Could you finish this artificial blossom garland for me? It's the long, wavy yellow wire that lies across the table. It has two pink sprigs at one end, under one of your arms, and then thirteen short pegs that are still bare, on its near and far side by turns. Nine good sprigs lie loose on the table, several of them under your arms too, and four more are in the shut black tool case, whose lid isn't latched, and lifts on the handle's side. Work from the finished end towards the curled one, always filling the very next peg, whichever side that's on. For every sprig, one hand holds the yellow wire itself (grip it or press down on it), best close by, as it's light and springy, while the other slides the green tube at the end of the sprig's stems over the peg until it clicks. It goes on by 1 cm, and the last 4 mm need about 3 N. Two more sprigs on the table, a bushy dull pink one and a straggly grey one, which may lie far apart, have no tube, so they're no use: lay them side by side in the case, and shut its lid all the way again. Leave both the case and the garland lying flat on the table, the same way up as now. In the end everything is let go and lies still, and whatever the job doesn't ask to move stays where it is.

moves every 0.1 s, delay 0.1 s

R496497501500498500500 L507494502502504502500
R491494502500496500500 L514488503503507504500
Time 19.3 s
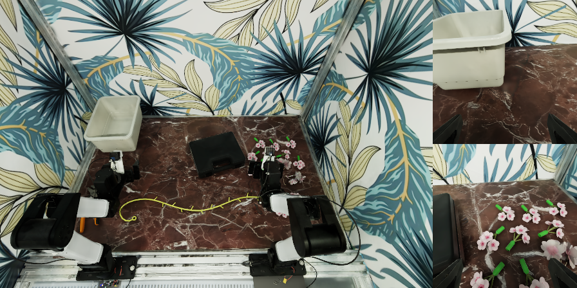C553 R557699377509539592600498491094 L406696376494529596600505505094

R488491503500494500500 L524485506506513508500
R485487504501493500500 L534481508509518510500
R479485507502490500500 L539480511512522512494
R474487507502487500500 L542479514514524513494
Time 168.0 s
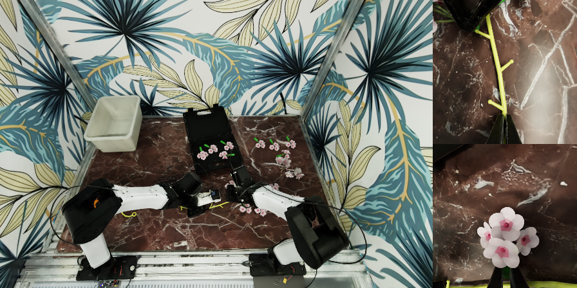C553 R520719343472589536596529502009 L499719329556582509516500401004

R494485514509502503500 L478521497497494511496
R495485513508502503500 L478521497497494511496
R496486512507502502500 L478521497497494511496
R496486512507502502500 L478521497497494511496
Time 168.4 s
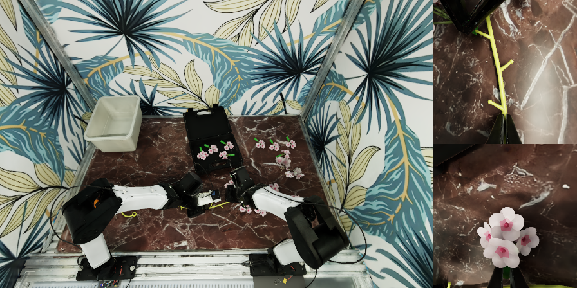C553 R519719344472588538595530502009 L499719329556582509516500401004

R497488510506502502500 L478521497497494511496
R497491508504501502500 L478521497497494511496
R498495505 L478521497497494511496
R499498503 L479521497497494511496
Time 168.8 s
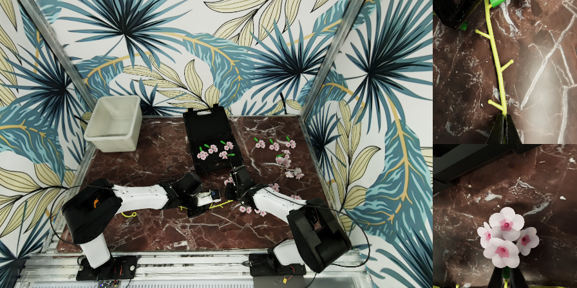C553 R519716346471586543595531502009 L499719329556582509516500401004

R499498502 L478521497497494511496
R499499502 L478521497497494511496
R499499502 L478521497497494511496
R499499502 L478521497497494511496
L478521497497494511496
L478521497497494511496
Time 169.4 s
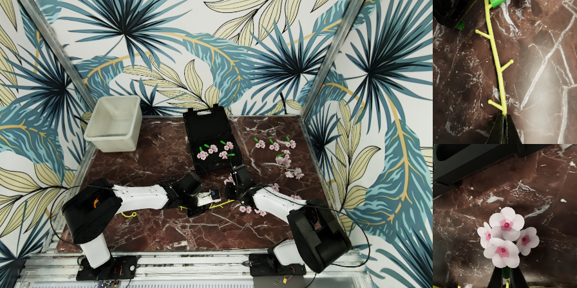C553 R518716347470585543595532503009 L499719329556582509516500401004

L478521497497494511496
L478521497497494511496
L478521497497494511496
L478521497497494511496
L478521497497495511496
L478521497497495511496
L478521497497495511496
L479521497497495511496
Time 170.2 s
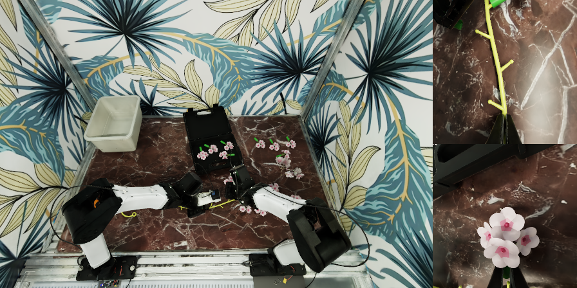C553 R518716347470585543595532502009 L499719329556582509516499401004

L478521497497495511496
L479521497497495511496
R500501497 L478521497497495511496
R500503494 L478521497497495511496
R501504491 L478521497497494511496
R501505489 L478521497497495511496
R501505489 L479521497497495511496
R502502492 L478521497497495511496
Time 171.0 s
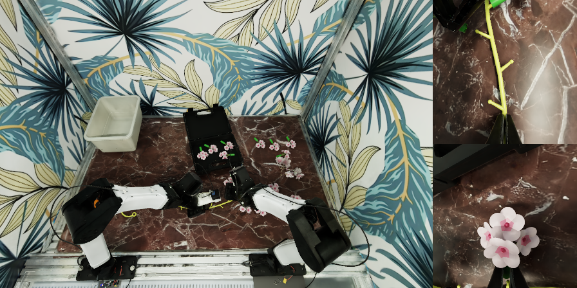C553 R518717345470586542595532502009 L499719329556582509516499401004

R501500495 L478521497497495511496
R501500496 L478521497497495511496
R501501495 L478521497497495511496
R502501495 L478521497497495511496
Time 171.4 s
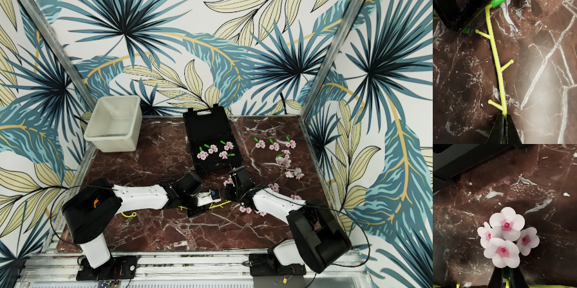C553 R518717345470586542595532502009 L499719329556582509516499401004

R502500496 L478521497497495511496
L478521497497495511496
L478521497497495511496
L478521497497495511496
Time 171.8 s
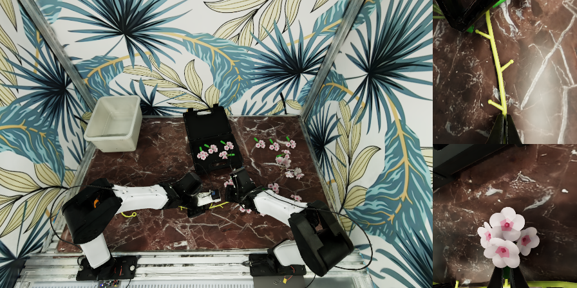C553 R519717344470585543595532502009 L499719329556582509516499401004

L479521497497495511496
L478521497497495511496
L478521497497495511496
R499501497499499500500 L478521497497495511496
R498502494497499501500 L478521497497495511496
R497503492495498501500 L479521497497495511496
R498502492496499501500 L478521497497495511496
R499502493496499501500 L478521497497495511496
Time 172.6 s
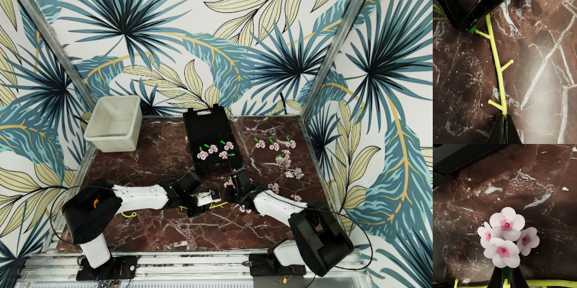C553 R519717343470586542595532502009 L499719329556582509516499401004

R499501495497499501500 L478521497497494511496
R499501496497499501500 L478521497497495511496
R499501496497499501500 L478521497497495511496
R500501496 L478521497497495511496
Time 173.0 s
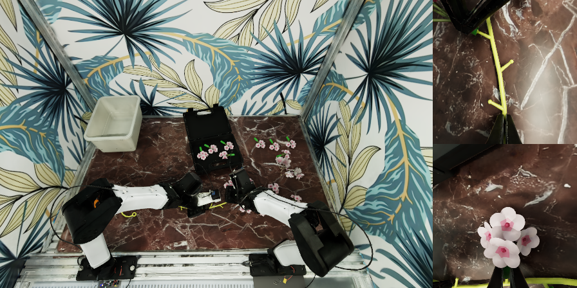C553 R518717343470586541595532503009 L499719329556582509516499401004

R500501497 L478521497497495511496
L478521497497495511496
R499500498 L478521497497495511496
R499500498 L478521497497494511496
R499500498 L479521497497494511496
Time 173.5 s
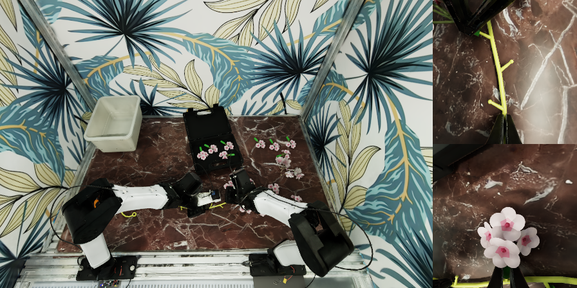C553 R518718342469586540595532502009 L499719329556582509516500401004

L478521497497494511496
L478521497497494511496
L478521497497494511496
L478521497497494511496
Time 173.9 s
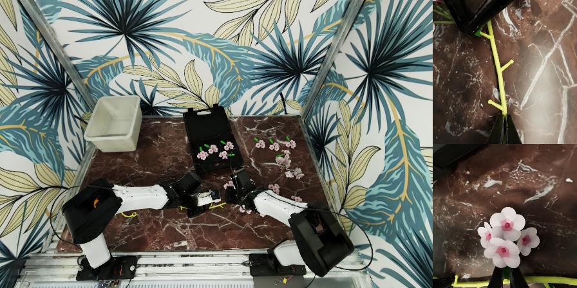C553 R518718342469587539594533502009 L499719329556582509516500401004

L478521497497494511496
L478521497497494511496
L478521497497494511496
L478521497497494511496
L478521497497494511496
R500501495503500498500 L478521497497494511496
R502503489506501497500 L478521497497494511496
R504510478504500495500 L479520500498493511496
R505515473501498495500 L479519504499491511496
R504517474498498496500 L478519507500489511496
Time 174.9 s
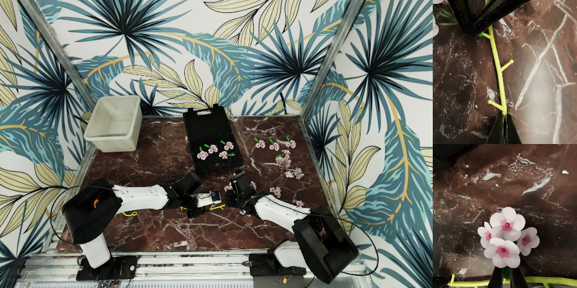C553 R519718339472585544595530504009 L499719327557582505512498401004

R505520471494497496500 L478518514501487510496
R506522470492497496500 L479516518503486510496
R506524467490496496500 L479515521503485510496
R506525465489496496500 L480514523504484509496
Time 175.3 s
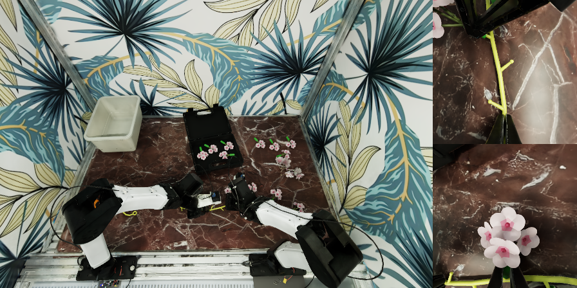C553 R519718338472584547596529505009 L499719327557582505512498401004

R507527463488495495500 L480514525505483509496
R507528461486495495500 L480513527505483509496
R507528461485495495500 L480513527505482509496
R507528461485495495500 L480513527505482509496
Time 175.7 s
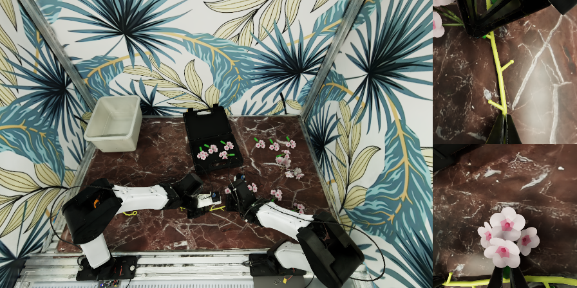C553 R519718337472583549596529505009 L499719327557582505511498401004

R507528461485494495500 L480513527505482509496
R507527459477495496500 L480513527505482509496
R508526457469496498500 L480513527505482509496
R507524456462497499500 L480513527506482509496
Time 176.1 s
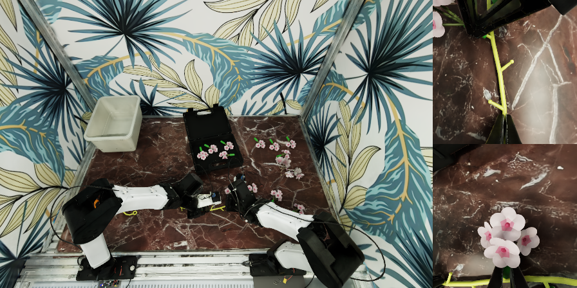C553 R519719337472585546596529504009 L499719327557582505511498401004

R506523455459497500500 L480513528506482509496
R507522455466496499500 L480513528506482509496
R507522454473496498500 L480513528506482509496
R507522455479495497500 L480513528506482509496
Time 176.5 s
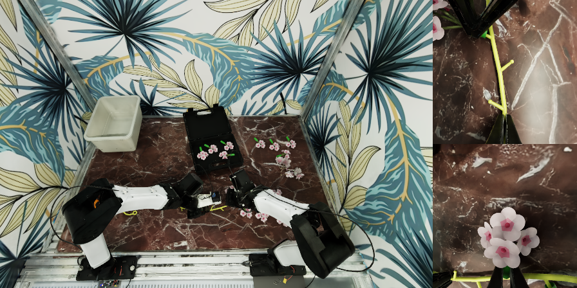C553 R519719337471591530595532497009 L499719327557582505511498401004

R507522455480495497500 L480513528506482509496
R507522455480495497500 L480513527506483509496
R507522455480495497500 L480513528506482509496
R507522455480495497500 L480513528506482509496
R507522455480495497500 L480513528506482509496
R506520461483495497500 L480514526505483509496
R505517466486496498500 L480514524505484509496
R503513475492497498500 L479515521504485510496
R502509485497497498500 L478517518503486510496
R500505495504498499500 L478518515502487511496
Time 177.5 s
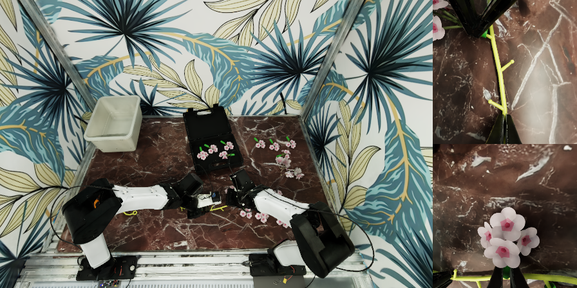C553 R519719337470591531595532497009 L499719327557582505511498401004

R498500505509499499500 L477519511501488511496
R498498511512499498500 L477521508500489512496
R497495517514500499500 L476522506499489512496
R497495516512500499512 L476522506499490512496
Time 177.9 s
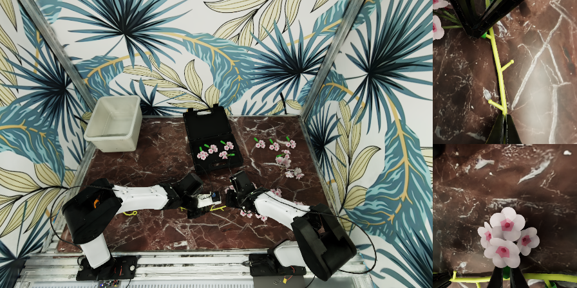C553 R519719338471589535595531499009 L499719327557582505512497401004

R498495515511500500512 L476522506500490512496
R498495513509500500509 L476522506500491512496
R500497510507501499500 L476522506500491512496
R501499508506501498500 L476522506500492512496
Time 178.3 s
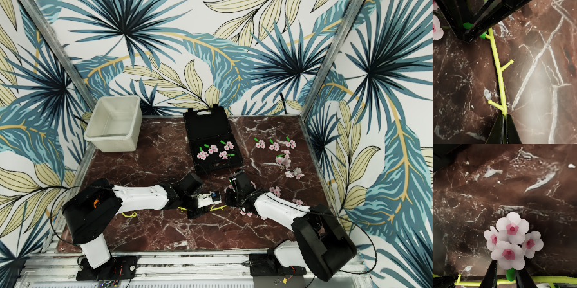C553 R518718339469587538594533501020 L499719327557582505514496401004

R501499508506501498500 L476522506501492512496
R505489502505501499500 L476522506501492512496
R508479495504501499500 L476522506501492512496
R516467498502500498500 L489507511503492507496
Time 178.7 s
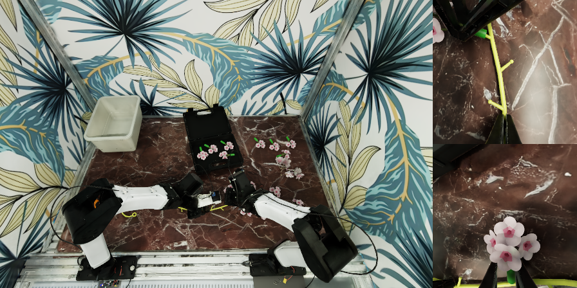C553 R518716340470585542594533502020 L499719327557582505514496401004

R524463503499500496500 L501493517505493502496
R530475514496499493500 L500493517505491503496
R533488520495498493500 L498495514504491502496
R534500520493496492500 L497496511503490502496
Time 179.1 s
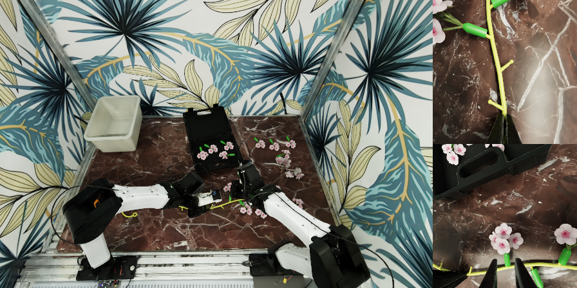C553 R526702347473583549595530501020 L500719329556583508516498401004

R523506511493495494500 L496497509503492501496
R520504514495495495500 L497497508503492501496
R521501520496495496500 L496497507503493501496
R526501527496495496500 L497497506503494501496
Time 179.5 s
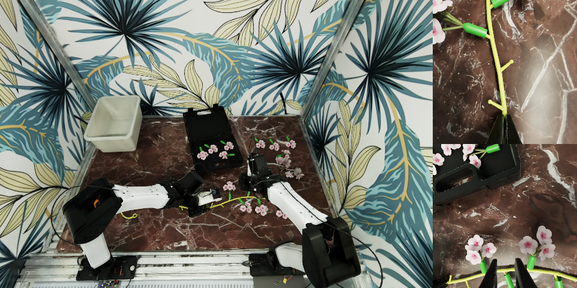C553 R535704353478587545597524502020 L499719330555583509519499402004

R521501522497497497500 L496497506503494501496
R519501520497496497500 L496497505502495501496
R521501521497496497500 L496497503502496501496
R526501528497496496500 L497497501
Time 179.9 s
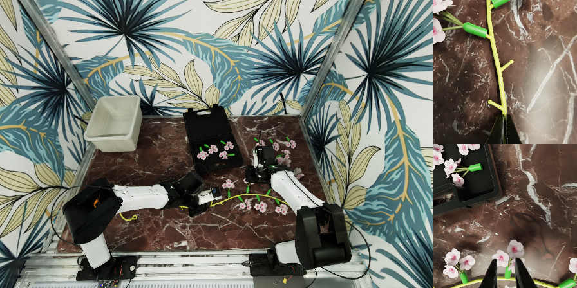C553 R542704362481588544598519503020 L499719331554583513523500403004

R522502521497497497500 L497498500
R521503519497496497500 L499498499
R522503521496496497500 L500499499
R527503527496496497500 L501499498
